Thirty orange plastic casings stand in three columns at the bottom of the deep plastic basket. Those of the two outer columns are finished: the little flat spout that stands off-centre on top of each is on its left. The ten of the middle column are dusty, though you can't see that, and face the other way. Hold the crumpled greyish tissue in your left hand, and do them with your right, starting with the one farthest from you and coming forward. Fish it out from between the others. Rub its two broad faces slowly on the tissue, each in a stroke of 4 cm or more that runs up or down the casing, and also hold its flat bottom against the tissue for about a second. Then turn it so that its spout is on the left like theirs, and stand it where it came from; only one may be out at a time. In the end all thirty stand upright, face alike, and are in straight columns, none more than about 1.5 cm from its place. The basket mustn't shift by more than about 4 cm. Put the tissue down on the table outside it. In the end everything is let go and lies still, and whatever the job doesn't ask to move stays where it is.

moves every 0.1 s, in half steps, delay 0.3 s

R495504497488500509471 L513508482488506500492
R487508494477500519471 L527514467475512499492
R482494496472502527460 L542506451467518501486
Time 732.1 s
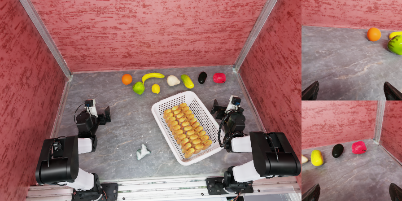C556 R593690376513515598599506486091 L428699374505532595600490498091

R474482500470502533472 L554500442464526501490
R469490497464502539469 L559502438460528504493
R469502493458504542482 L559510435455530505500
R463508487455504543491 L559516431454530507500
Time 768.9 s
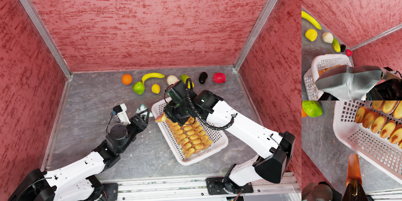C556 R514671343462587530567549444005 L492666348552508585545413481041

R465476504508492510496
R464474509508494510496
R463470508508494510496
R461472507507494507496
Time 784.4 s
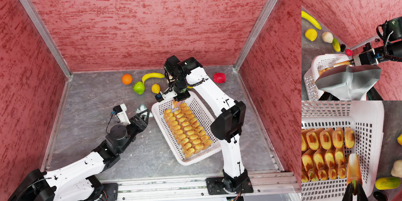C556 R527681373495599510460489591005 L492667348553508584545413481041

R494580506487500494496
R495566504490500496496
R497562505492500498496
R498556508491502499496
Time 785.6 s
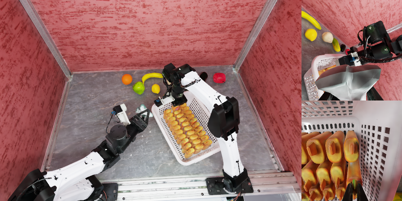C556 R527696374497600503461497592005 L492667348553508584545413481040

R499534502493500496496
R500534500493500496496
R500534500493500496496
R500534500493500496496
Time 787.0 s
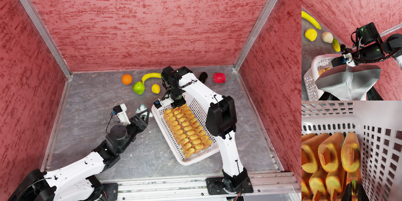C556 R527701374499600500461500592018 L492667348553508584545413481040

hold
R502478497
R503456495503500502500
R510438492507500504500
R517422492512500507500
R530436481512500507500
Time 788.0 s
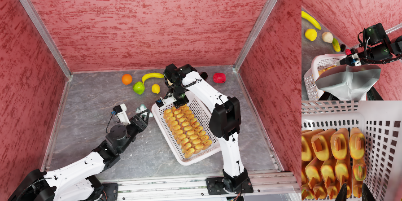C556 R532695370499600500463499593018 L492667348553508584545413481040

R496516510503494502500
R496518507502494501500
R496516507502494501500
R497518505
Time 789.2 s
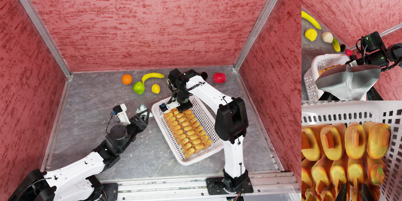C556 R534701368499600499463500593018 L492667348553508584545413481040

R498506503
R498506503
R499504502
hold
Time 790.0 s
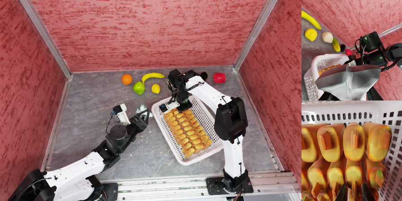C556 R534702369499600499460500592018 L492667348553508584545413480040

R500500500500502500495
hold
hold
hold
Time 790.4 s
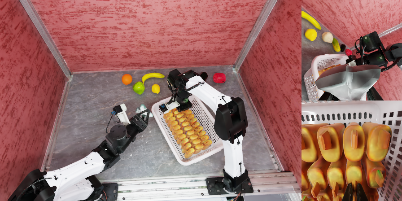C556 R534702369499600499460500592005 L492667348553508584545413480040

R501478498
R503458495503500502496
R504436493
R504416493505500503496
R503400495507500504496
R505398491507500504496
R509392485510500506496
R511388481514500508496
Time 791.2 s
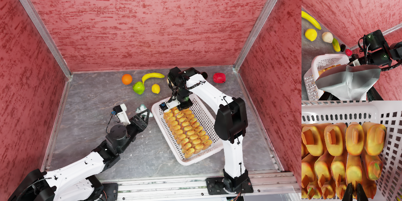C556 R533695369499600500460499592005 L492666348553508584545413480040

R510370476524500515496
R507350476536498522496
R488364469543488526496
R468390464546480528496
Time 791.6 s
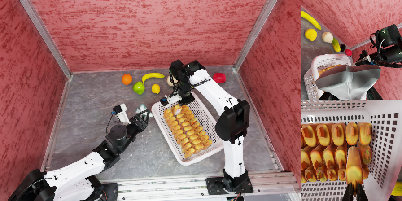C556 R534683368496600504460494592005 L492666348553508584545413480040

R451434461544472524496
R429464463540464522496
R419474471542460523496
R419470476544460524496
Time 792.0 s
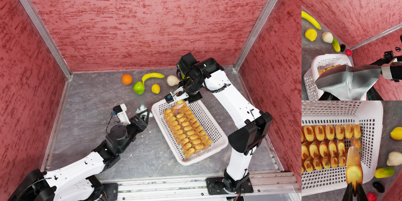C556 R533667361485597521457474587005 L492666348553508584545413480040

R419466471544460527496
R416462465543458526496
R435460479535470524496
R440466480526472518496
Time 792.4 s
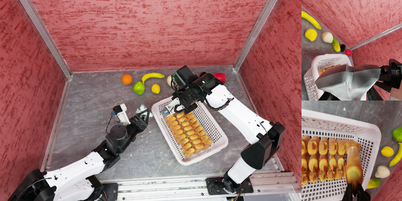C556 R523670353474592528443461573005 L492666348553508584545413480040

R447474479519476514496
R451480470517476510496
R457480467513478510496
R468474476513482510496
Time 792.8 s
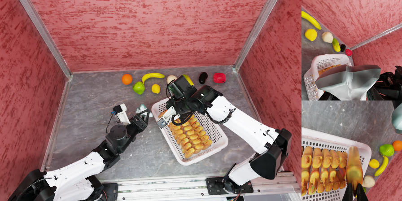C556 R515671348464588531436453560005 L492666348553508584545413480040

R470462484512488512496
R471458489512490512496
R470456491512492512496
R471452494512494512496
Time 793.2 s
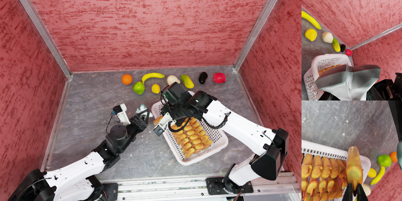C556 R511673343462588528430453554005 L492666348553508584545413480040

R470450496512494512496
R469450497511496509496
R473458498509496508496
R481466500507498507496
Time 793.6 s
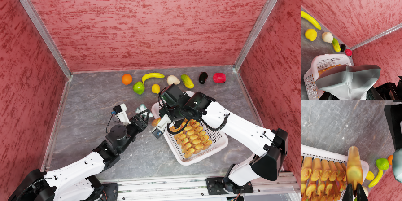C556 R508672341460587528429451551005 L492666348553508584545413480040

R489474503509500505496
R491474504507502507496
R490474505507500507496
R490474505507500507496
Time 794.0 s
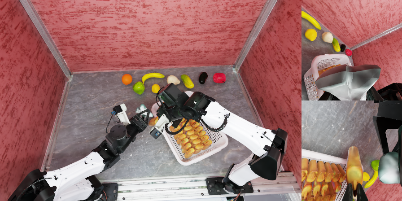C556 R506670340459587528429450550005 L492666348553508584545413480040

R490474505507502507496
R492476505507502504496
R495482504505502503496
R498488503
R501496503
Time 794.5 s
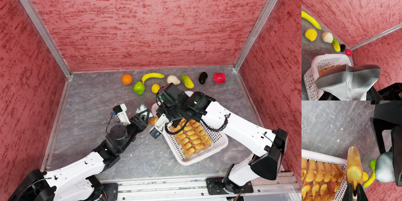C556 R505668340458586529429449549005 L492666348553508584545413480040

hold
hold
hold
R491490506
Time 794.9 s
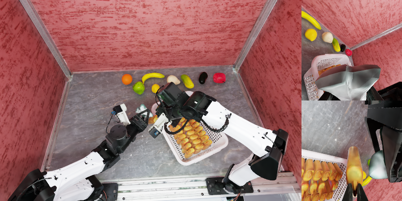C556 R505667341457585531430448549005 L492666348553508584545413480040

R480482514502498501496
R472476518502496501496
R470484519499494497496
R477484514 L504508498
R487478506502494501496 L507508497
R492472502504496505496 L509508494
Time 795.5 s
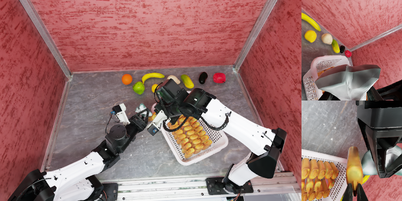C556 R503663342458585531430448548005 L491665349551507586544412481040

R496468500504496505496 L508512495496504502490
R497466498504494505496 L505516496495504504490
R499464497506494506496 L505518496495502504490
R499462497506494506496 L502518497495502504490
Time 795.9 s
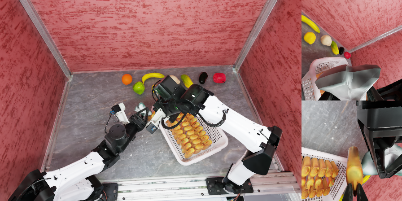C556 R503661342459586530429450549005 L491664349552505586543412479040

R499458497506496509496 L501518498495500504490
R502454497506496509496 L500518500495500504490
R502452497506496509496 L498518499495500504490
R503448495508496510496 L498516499
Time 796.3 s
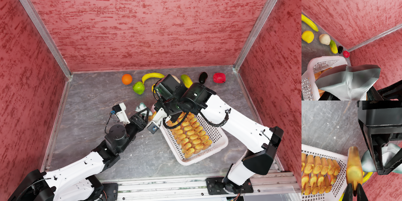C556 R504659341461587529428451549005 L492664348553505585542412479040

R503446495508496510496 L500514500
R505448496508496510496 L500512500
R506446494510494511496 L500510500
R512450491509494512496 L498506499
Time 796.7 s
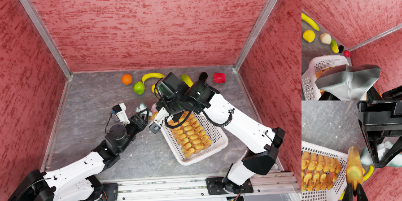C556 R506656340461588528428452550005 L492665348553506585543412480040

R521452485509496512496 L498504499
R515428488515496518496
R505410491518496525496
R462396519520496529496 L499496502
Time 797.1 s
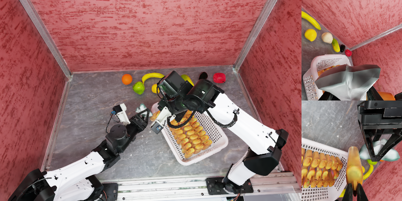C556 R509653338461587529428451549005 L492667348553508585544412481040

R428402541519496526496 L497476505508496495490
R411450553514496520496 L497466505510496492490
R409512552506496509496 L497466505510496492490
R419546549502498504496 L497466505510496492490
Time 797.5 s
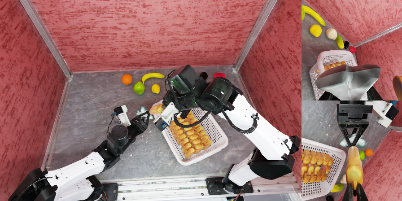C556 R506633340447575539438434541005 L492671347554513583547413484040

R425556546503498507496 L497470505509496494490
R431568544503498507496 L497476505506496494490
R437578541503500507496 L498480503505498496490
R462576524502500504496 L499484502
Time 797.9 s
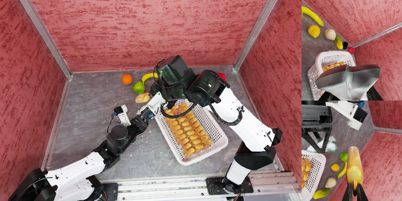C556 R494635347443571541440429538005 L492669348554511584545413482040

R486574508 L499488502
R507554493501498503496 L499494502
R519518484502498504496
R526502481 L501492503
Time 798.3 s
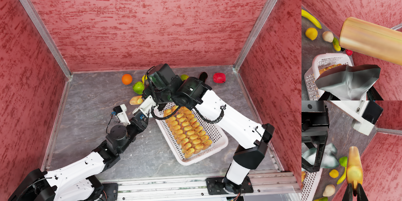C556 R488651351444573540439432540005 L492667348553508584544412481040

R526502481 L498496503
R527502479494498494496 L495500504
R528502477495498492496 L495504504
R531502477494498491496 L496504502
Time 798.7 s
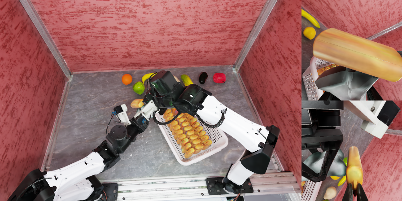C556 R490649349441569542442427537005 L493666347554508584544412480040

R532498475494498491496 L496504502
R535494474494498491496 L496504502
R535492474494498491496 L496504502
R536492473494498491496 L496504502
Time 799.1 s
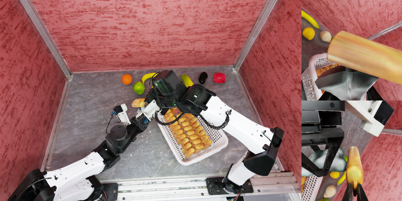C556 R492647348441568543443427537005 L493666347554507584543412479040

R535490474494498491496 L496504502
R536492475494498491496 L496504502
R537492474494498491496 L496504502
R538492472492498490496 L499504502
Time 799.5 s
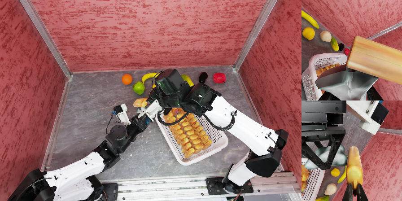C556 R494644346441568542442427537005 L493666347554507584543412480040

R540490473491498488496
R540482473487498483496
R537478474483498478496
R519498488485498479496 L504504498
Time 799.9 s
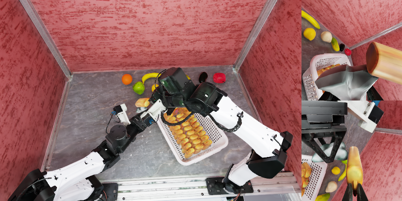C556 R497640344441569542442428537005 L492666348554508584544412480040

R503532499485498479496 L508504495
R495558504483498478496 L509504494
R490552508487498483496 L509504494
R490532508493498489496 L508504495
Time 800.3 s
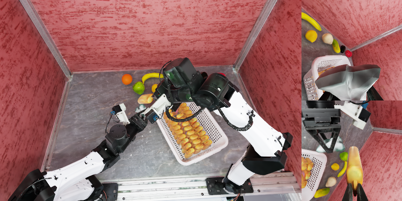C556 R499632342443571541440430539005 L491666349552508585544412481040

R493524507495498492496 L505504496
R493524507496498495496 L505504496
R490530508497498493496 L504504498
R489532510497498493496 L504504498
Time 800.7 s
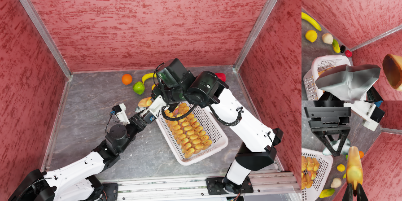C556 R498637343447576538436435542005 L491666349552508585544412481040

R489530510497500493496 L504504498
R492530509497498493496 L504504498
R492530509497498493496 L504504498
R493528507496498495496 L501504498
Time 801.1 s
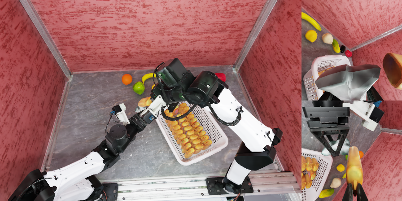C556 R498637343447576538436435542005 L491666349552508585544412481040

R493528507496498495496
R494524506496498495496
R495516504
R497508501
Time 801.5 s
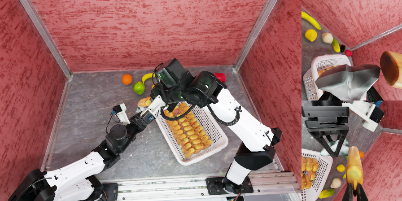C556 R497639344448577537436436542005 L492666348553508585544412481040

R496506500
R497506498 L500496500
R497506498 L500496500
R497504498 L500494500
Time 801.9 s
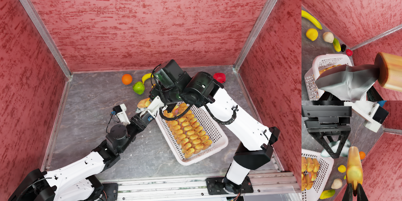C556 R497640344449577537435437542005 L492667348552509585545412482040

R497504498 L500494500
R497502498 L500494500
L500492500
L503492499
L503490499
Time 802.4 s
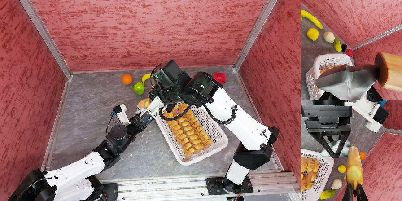C556 R497641344449578536434437542005 L492668348552510585545412482040

L503490499
R516486493 L503490499
R532472487499502502496 L503490499
R556478492490516501496 L503490499
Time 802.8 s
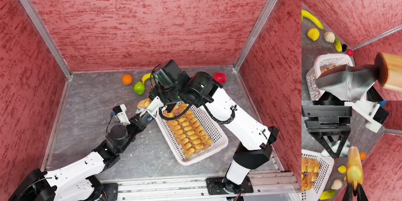C556 R496641344449578536434437542005 L492668348552510585545412482040

R581486498479528499496 L503492499
R593512513475536492496 L500498500
R596530524476538485496
R582536522480534483496
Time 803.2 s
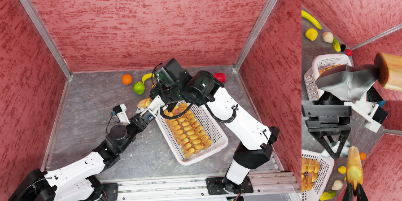C556 R499641345448579534436438546005 L492667348553508584544412481040

R574548524479532480496 L496506502
R570554527478532479496 L496510502495498504490
R565556528478530479496 L496510502
R567562529477530476496 L496510502
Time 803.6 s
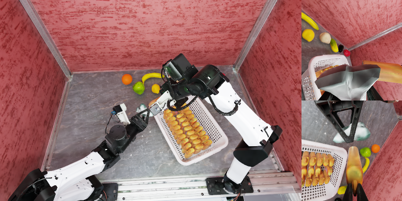C556 R510646350458585531441448562005 L492665348554506584543412479040

R569560526477530476496 L497510501
R566554522479530478496 L497508501
R570556524480530476496 L497504501
R570558527478532475496
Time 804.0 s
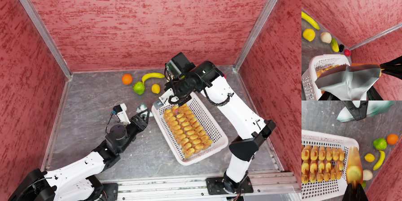C556 R517656356470592525446462575005 L492666348553508584544412480040

R568552523480530476496
R564546523480538479496
R557534518485542482496
R544512508492534486496
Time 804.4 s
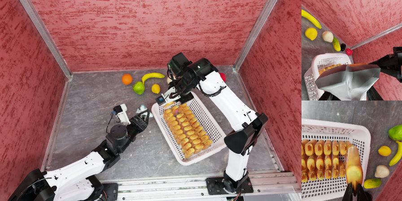C556 R524667362480597516454476585005 L492667348553509584545413481040

R535496500491566495496
R528486496489600503496
R526484495486630508496
R524484496485646509496
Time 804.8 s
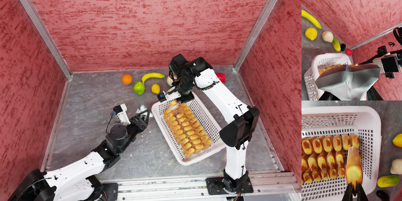C556 R528673366486598512469484594005 L492667348553509584545413481040

R524484496484654511496
R524484496484658511496
R524484496484660511496
R523484497485662512496
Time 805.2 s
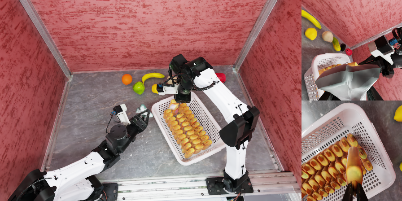C556 R528673365487599511529493595005 L492667348553509584545413481040

R523484497485662512496
R523484497485662512496
R523484497485662512496
R523484497485660512496
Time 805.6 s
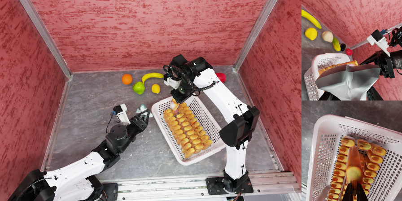C556 R529673365487599510586506550005 L492667348553509584545413481040

R521484496484660514496
R522484495484660514496
R522484495484662514496
R522484495485662512496
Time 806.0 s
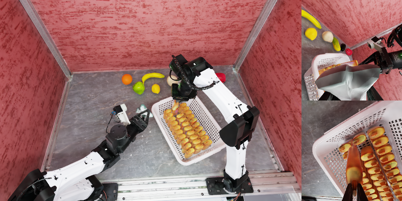C556 R529673365487599510596515478005 L492667348553509584545413481040

R520498498490618505496
R519510500494576499496
R517518503497540493496
R518512502500524493496
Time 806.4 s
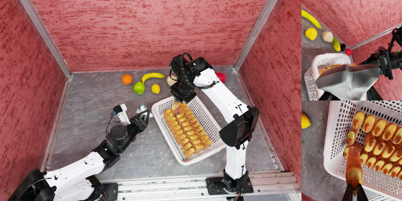C556 R529673365487599510557516419005 L492667348553509584545413481040

R517508503501514491496
R519510500499510490496
R519512500497506489496
R520514498497506489496
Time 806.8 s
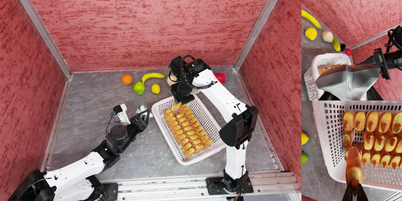C556 R529676366487599509544514411005 L492667348553509584544412481040

R521516496498506487496
R521512496498506487496
R521506496500504488496
R523500497502504489496
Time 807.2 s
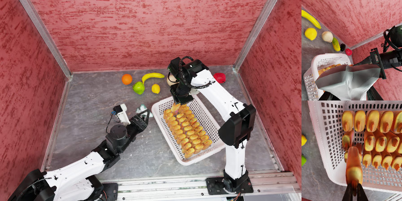C556 R528679366488599508543512411005 L492667348553509584544412481040

R523496497502504489496
R522494495502504489496
R522492495502504489496
R522492495502504489496
